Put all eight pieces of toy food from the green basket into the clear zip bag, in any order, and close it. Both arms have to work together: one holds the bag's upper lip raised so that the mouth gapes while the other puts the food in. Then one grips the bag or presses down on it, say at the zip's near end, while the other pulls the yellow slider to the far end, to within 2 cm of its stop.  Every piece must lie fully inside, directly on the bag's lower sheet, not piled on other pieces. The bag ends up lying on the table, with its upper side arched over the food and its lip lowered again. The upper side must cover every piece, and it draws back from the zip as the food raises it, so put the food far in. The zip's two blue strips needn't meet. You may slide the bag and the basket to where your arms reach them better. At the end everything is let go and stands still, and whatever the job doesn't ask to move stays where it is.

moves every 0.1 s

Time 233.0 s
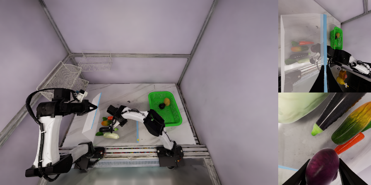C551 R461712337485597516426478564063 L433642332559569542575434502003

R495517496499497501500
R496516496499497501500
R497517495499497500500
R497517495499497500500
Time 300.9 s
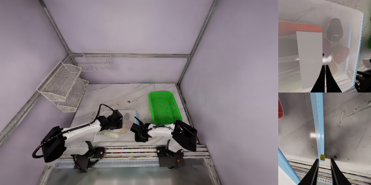C551 R503725302481598497598519502028 L464710329527592529596472501000

R493508503 L496505496498500503500
R493508503 L496505496498500503500
R492505503501500503500 L496505496498500503500
R492504503501500503500 L496505496498500503500
R492504503501499503500 L496505496498500503500
R493504503501499503500 L496505496498500503500
R493504504502500503500 L496505496498500503500
R493504504501500503500 L496505496498500503500
R493504504501500503500 L496505496498500503500
R493504504501499503500 L496505496498500503500
R493504504501500503500 L496505496498500502500
R493504503501500503500 L496505496498500502500
R492504503501500503500 L496505496498500503500
R493504504501500503500 L496505496498500503500
R493504504502500503500 L496505496498500503500
R492501503501499503495 L496505496498500503500
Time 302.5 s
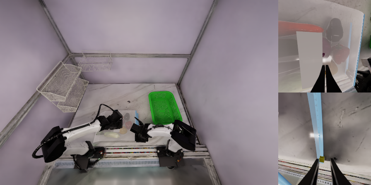C551 R503726302482598497598518502027 L464710329527592530596472501000

R492498502501499503495 L496505496498500503500
R493498502501500503490 L496505496498500503500
R494498502501500502490 L496505496498500503500
R495498502501500501490 L496505496498500503500
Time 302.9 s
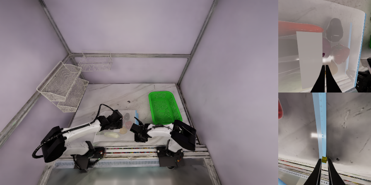C551 R502726302479598498598521502014 L464710329527592530596472501000

R497499501501500501493 L496505496498500503500
R498499501501500500494 L496505496498500503500
R498499501501500500495 L496505496498500503500
R498499501501499500495 L496505496498500503500
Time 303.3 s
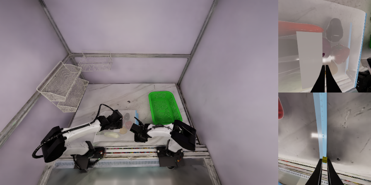C551 R502726302479598498598521502011 L464710329527592530596472500000

R498499501501499500505 L496505496497500503500
R498499507 L496505496497500503500
R498499513 L496505496498500503500
R498499523 L496505496498500503500
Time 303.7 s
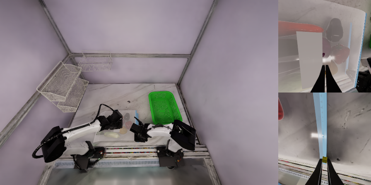C551 R502726303480598498598520502012 L464710329527592529596472500000

R497499532 L496505496498500503500
R497499539 L496505496498500503500
R497498543 L496504496498500503500
R496498545 L497505496497500502500
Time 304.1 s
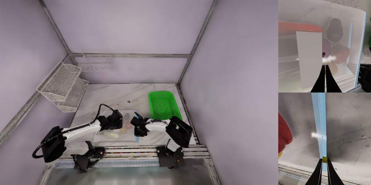C551 R502726314480598497598520501012 L464710329526592530596472500000

R496498546 L497505496497500502500
R496498546 L497504496498500502500
R495498547 L497504495498500502500
R495498547501498502500 L496504495497500502500
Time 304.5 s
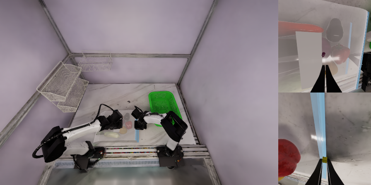C551 R501726328481598497598519501012 L464710329527592530596472500000

R495499547501498502500 L496504496497500502500
R495499548501499503500 L496504496497500502500
R495499548501499503500 L496504495497500502500
R495499547501499503500 L496504494497500502500
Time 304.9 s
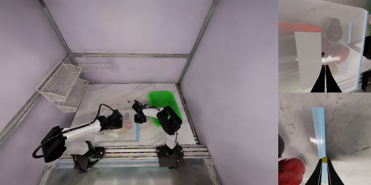C551 R501726342482598497598518502012 L464710329527592530596472500000

R495499544501499503500 L496505494497500503500
R496499533501499503500 L496505494497500503500
R496499528501500503500 L496504495497500503500
R496499525501500503500 L495504495497500502500
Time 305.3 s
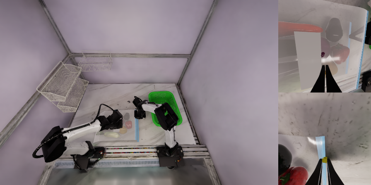C551 R501726351482598497598518502012 L464710329527592530596472500000

R496499525501500503500 L495504495497500502500
R496499524501500503500 L496504495497500503500
R496500521501500503500 L496504494497500503500
R497500518501500503500 L496504494497500503500
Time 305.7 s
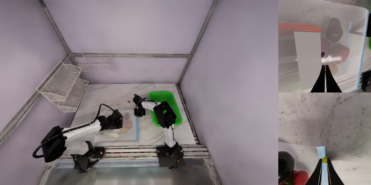C551 R500726356482598497598518503012 L464710329527592530596472500000

R497500514501500503500 L495504495497500502500
R497500513501500503500 L495504495497500502500
R497500514501500503500 L496504495497500503500
R497500516501500503500 L496504494497500502500
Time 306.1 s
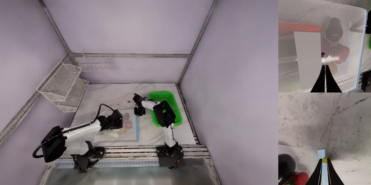C551 R500726359482598497598518503012 L464710329527592530596472500000

R497500516501500503500 L496504494497500503500
R497500513501500503500 L495504495497500503500
R497500510500500503500 L496504495497500503500
R497500508500500503514 L495504495497500503500
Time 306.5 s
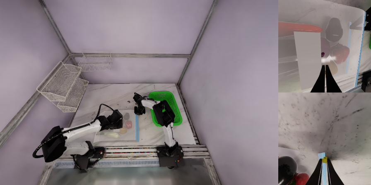C551 R500726361482598497598518503013 L464710329527592530596472500000

R497500507500500503513 L496504495497500502500
R497500505500500503509 L496504495497500502500
R496499504500500503500 L496504495498500502500
R496499503 L496504495498500502500
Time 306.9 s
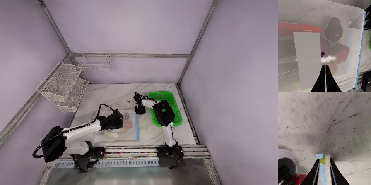C551 R501726362481598497598519502024 L464710329526592530596472501000

R496499503 L496504495498500502500
R496499502 L496504495498500502500
R497499501 L496504495498500502500
R498500501 L496504495498500502500
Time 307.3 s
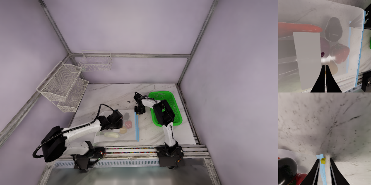C551 R500726362480598497598520502024 L464710329526592530596472501000

L496504495498500502500
L496504495498500502500
L496504495498500502500
L496504495498500502500
L496504495498500502500
L496504495498500502500
L496504495498500502500
L496504495498500502500
L496504495498500502500
L496504495498500502500
R505481499 L497486497498500502500
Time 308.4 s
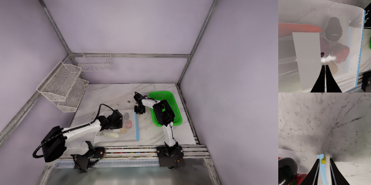C551 R500726363479598497598521502024 L464710329526592530596472501000

R509463499 L498468498498500502500
R516444499500500499506 L489451499498500502515
R525430496500500498506 L483437503501499500515
R534421494500500497511 L472430506504499497533
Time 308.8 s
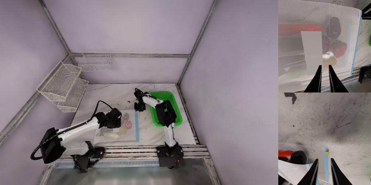C551 R500713365476597499597524502031 L460700327523595523597476502020

R539419491499500497508 L462430505505500497522
R532444486497500495500 L471449503505501498512
R525470482496499494500 L485468501504502499500
R519490479495499494500 L498482501504503499500
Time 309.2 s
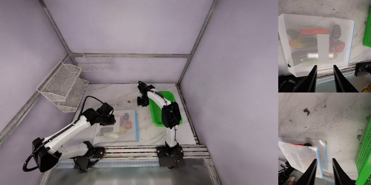C551 R505696367474597501597526502037 L451689326523595522597476504036

R516496482495499494500 L502484505505502498500
R514496486497499495500 L504482509507501497500
R513495487498499496500 L505481511508500496500
R511495490499500496500 L505482511508500496500
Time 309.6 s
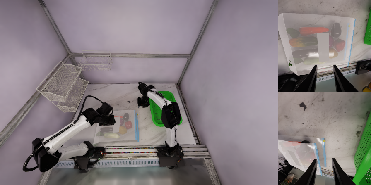C551 R507696364476597497597524502037 L451688326523595522597476502036

R509495493 L504486509507499497500
R506497497 L502491507505499498500
R504500500 L501495506504499499500
R502502501 L500498505
